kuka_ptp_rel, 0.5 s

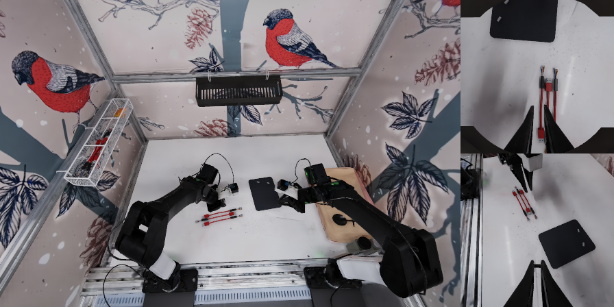R joints 14 76 50 -39 -37 -52, 253 -135 143, 16 68 -71, 97 -25 -2, 12. L joints -24 92 57 -36 22 49, 280 108 80, 11 -45 -89, -97 -23 0, 16. Camera -101 73 891, 64 0 -77, -2 -100 -1

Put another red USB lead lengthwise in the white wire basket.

R: GRIP(0.0)
L: PTP_REL {A1 -1.15, A2 2.11, A3 -0.87, A4 3.34, A5 0.12, A6 -0.97}
L: GRIP(15.5)
